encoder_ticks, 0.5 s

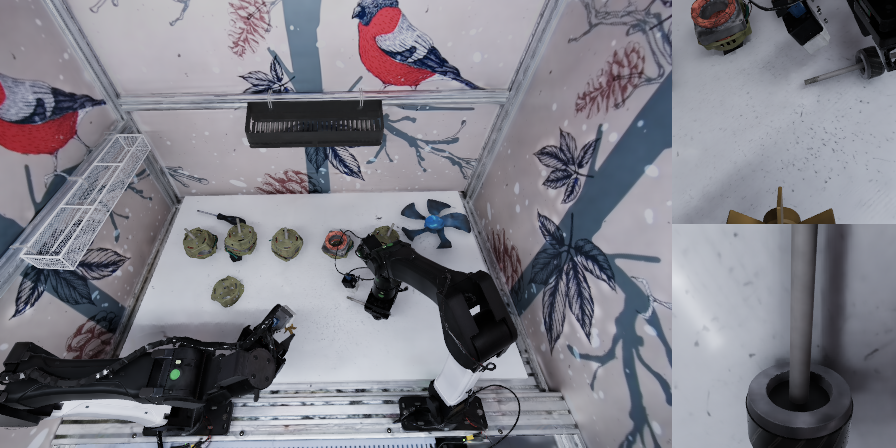R joints 26 97 63 -58 1 -39, 255 -180 59, -3 -2 -100, 90 -43 -2, 67. L joints -86 54 47 -41 -41 -26, 126 60 219, 69 -45 -56, -63 -76 -17, 32. Camera -121 -56 880, 64 0 -77, -2 -100 -1
2345,3152,2770,1391,2057,1607,67,1066,2668,2583,1579,1581,1750,32

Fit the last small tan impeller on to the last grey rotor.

2349,3174,2726,1482,2058,1610,66,1066,2668,2583,1579,1581,1750,22
